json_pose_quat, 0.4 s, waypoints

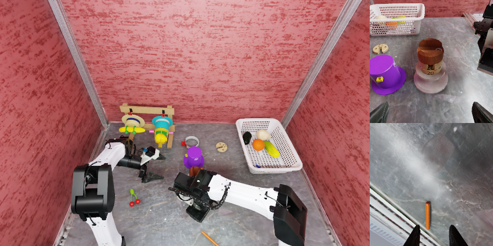R 153 5 96, -9 -1 -100, 80 -60 -7, 28. L 321 166 173, 0 -94 -35, -100 0 0, 88. Camera -97 72 888, 69 0 -72, 1 -100 2
{"right": {"position": [0.153, 0.005, 0.096], "rotation": [0.017, -0.893, -0.448, 0.044], "gripper": 0.028}, "left": {"position": [0.321, 0.166, 0.173], "rotation": [0.403, 0.580, -0.583, 0.402], "gripper": 0.088}}

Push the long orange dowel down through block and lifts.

{"right": {"position": [0.132, -0.003, 0.086], "rotation": [-0.041, -0.894, -0.432, 0.111]}, "left": {"position": [0.323, 0.166, 0.171], "rotation": [0.406, 0.579, -0.581, 0.403]}}
